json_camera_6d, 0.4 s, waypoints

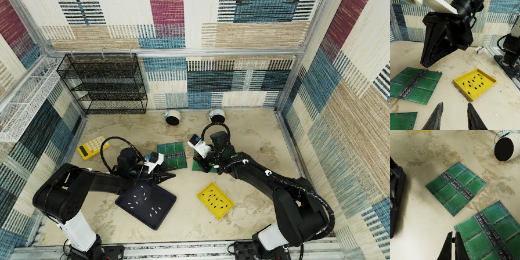R 5 118 873, -63 7 78, 57 -64 52, 4. L -93 172 841, 99 4 13, 6 72 -69, 30. Camera 884, -1 -63 -77
{"right": {"position": [0.005, 0.118, 0.873], "rotation": [-0.532, -0.768, -0.357, 0.570, -0.636, 0.521], "gripper": 0.004}, "left": {"position": [-0.093, 0.172, 0.841], "rotation": [0.123, -0.693, -0.710, 0.063, 0.720, -0.691], "gripper": 0.030}}

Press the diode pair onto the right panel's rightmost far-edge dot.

{"right": {"position": [0.047, 0.082, 0.923], "rotation": [-0.444, -0.841, -0.308, 0.722, -0.540, 0.433], "gripper": 0.000}, "left": {"position": [-0.118, 0.193, 0.840], "rotation": [0.300, -0.782, -0.547, 0.224, 0.615, -0.756], "gripper": 0.025}}
